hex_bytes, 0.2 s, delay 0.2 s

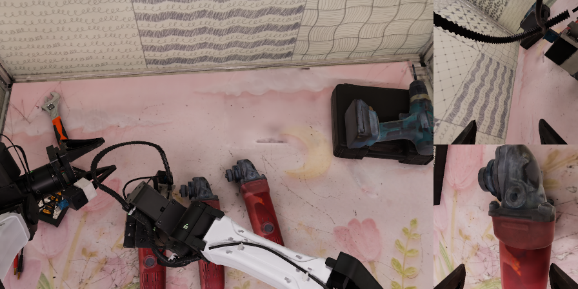R -139 821 224, -45 87 20, 89 44 7, 82. L -218 699 340, 86 7 50, 22 84 -50, 59. Camera 899, 0 89 46, 100 0 0

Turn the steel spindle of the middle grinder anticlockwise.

90489A64D8BC8917C31FB8A18238F97C58AE8D05B5
